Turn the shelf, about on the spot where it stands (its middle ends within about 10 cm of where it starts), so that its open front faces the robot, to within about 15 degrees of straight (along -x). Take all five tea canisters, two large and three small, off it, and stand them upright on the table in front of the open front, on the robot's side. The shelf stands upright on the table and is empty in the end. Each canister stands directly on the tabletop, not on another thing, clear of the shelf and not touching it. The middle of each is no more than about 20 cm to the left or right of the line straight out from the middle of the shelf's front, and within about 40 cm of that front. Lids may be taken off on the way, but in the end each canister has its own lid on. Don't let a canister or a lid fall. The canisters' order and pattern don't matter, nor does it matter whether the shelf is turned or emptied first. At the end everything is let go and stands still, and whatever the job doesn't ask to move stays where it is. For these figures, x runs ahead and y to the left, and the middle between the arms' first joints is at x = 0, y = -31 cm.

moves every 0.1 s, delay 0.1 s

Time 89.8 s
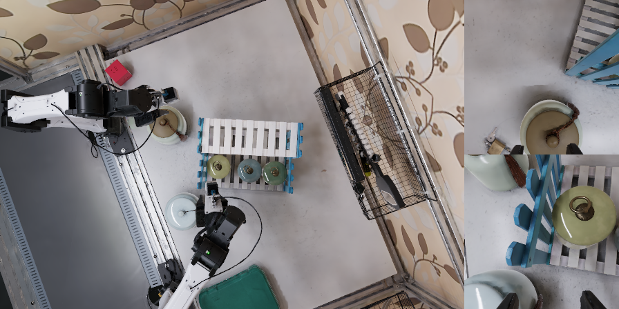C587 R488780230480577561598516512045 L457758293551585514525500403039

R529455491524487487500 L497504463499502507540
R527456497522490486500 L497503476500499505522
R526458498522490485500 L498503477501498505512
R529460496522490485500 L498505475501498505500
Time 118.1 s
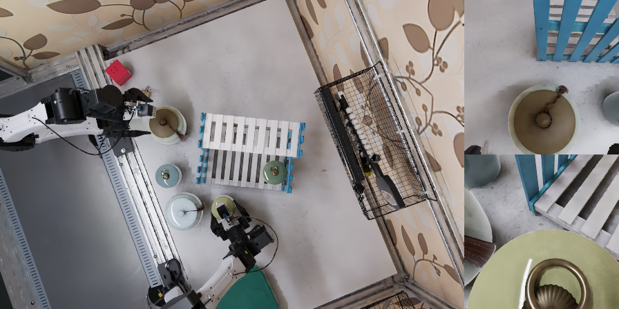C587 R498810219462564567588501548080 L443768287567574497494501400090

R500500500500500500511
R500500500500500500510
hold
hold
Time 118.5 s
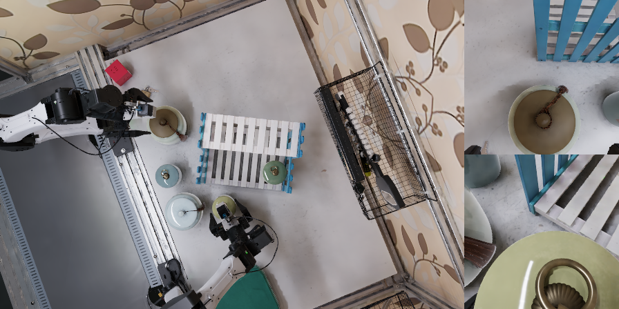C587 R498810219462563568588501548090 L443768287567574497494501400090

hold
R501491496
R501481494
R501471491
R501464489
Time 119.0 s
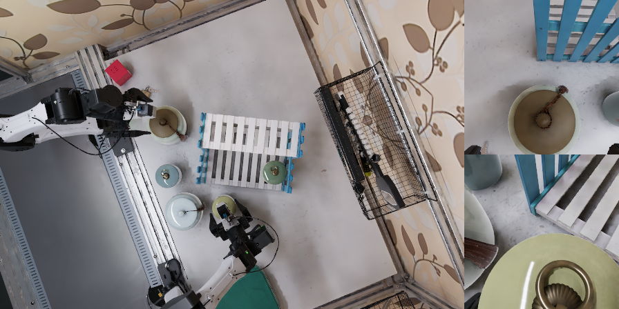C587 R498807219461563567587502549090 L443768287567574497494501400090

R499460489502500497500
R497458489504499496500
R493463495507498493487
R492467500510497491487
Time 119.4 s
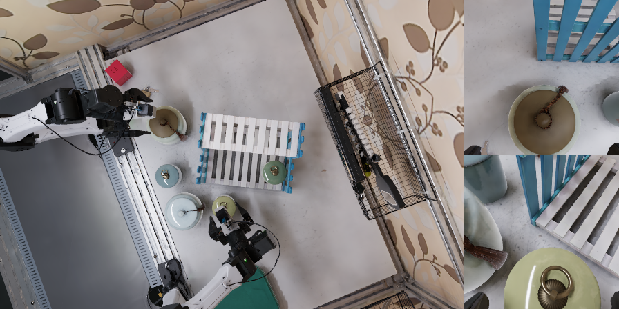C587 R498794217464562570587495549085 L443768287567574497494501400090

R494472506513497489492
R496475509514497487500
R499478513515496486500
R504477516516496484500
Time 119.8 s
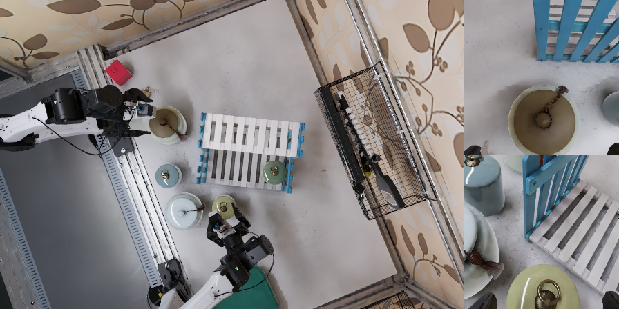C587 R497787219469558575585482549077 L443768287567574497494501400090

R509477518517496484500
R511477520517496483500
R513476521517496481500
R515475522518496480500
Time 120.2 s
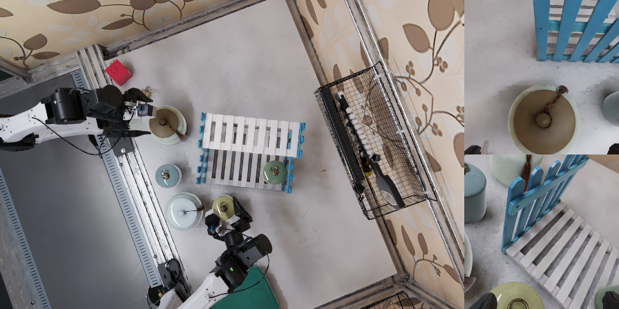C587 R499780224473550582579463549077 L443768287567574497494501400090

R517474523518497479500
R519474524519497478500
R520475525518498477500
R521476525518499477500
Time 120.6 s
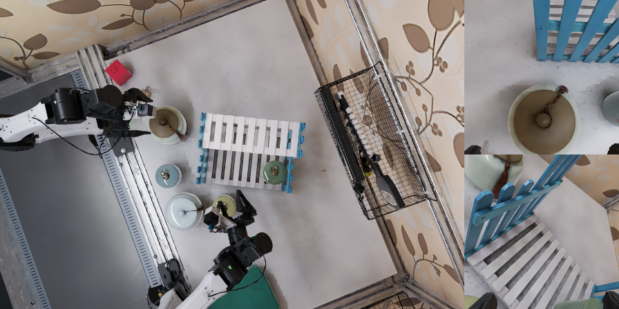C587 R503774231478540589569442543077 L443768287567574497494501400090

R521478525517500477500
R522478525517501476500
R522478524516502475500
R523478523516504474500
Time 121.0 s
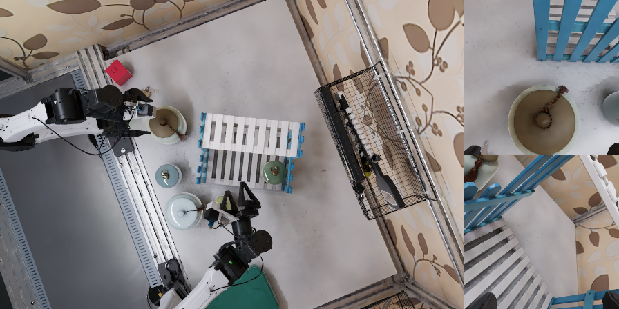C587 R507767238482529594555424534077 L443768287567574497494501400090

R523478522516506473500
R523477521516508472500
R521478519516510472500
R519480517516512473500
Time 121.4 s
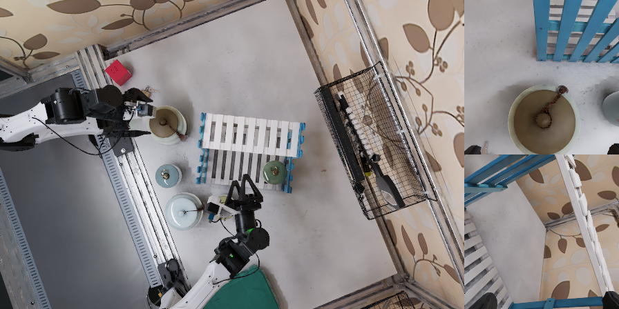C587 R510762245488519598537410522077 L443768287567574497494501400090

R517482517515514473500
R517482517515515473500
R518482526513514476500
R519483531511514480500
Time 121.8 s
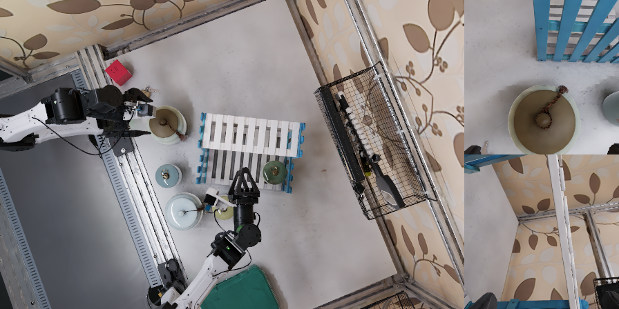C587 R511758252497507600515401507077 L443768287567574497494501400090

R519485528509512484500
R519481525508511487500
R519481521507510490500
R517483520506509492500
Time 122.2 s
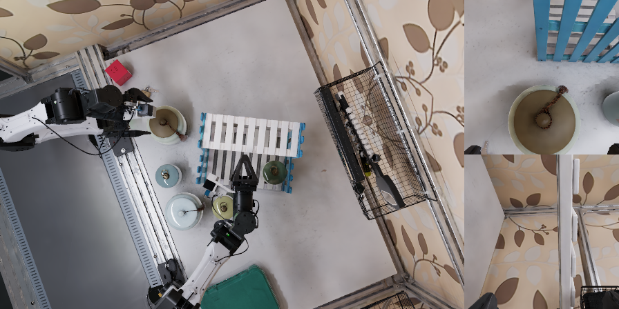C587 R513758260501504600507400503077 L443768287567574497494501400090

R515488518505508494500
R513491511504507495500
R513491508504507496500
R512490507504507496500
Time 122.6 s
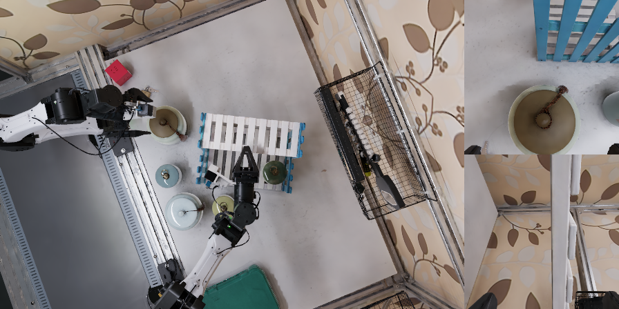C587 R514757266503502600505400502077 L443768287567574497494501400090

R512490509504507496500
R512491510503506496500
R512492510503506496500
R512493509503506496500
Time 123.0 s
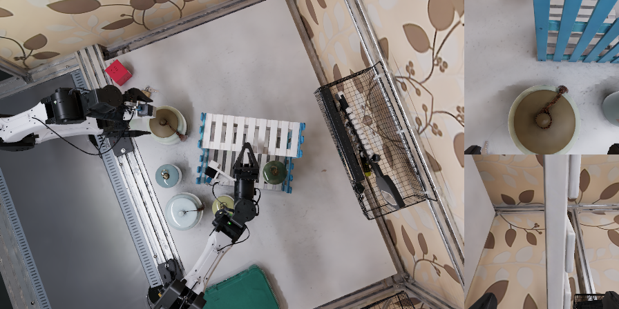C587 R515756269503501600504400501077 L443768287567574497494501400090

R511495506502506497500
R511496503502506497500
R511495501502506497500
R511495501502506497500
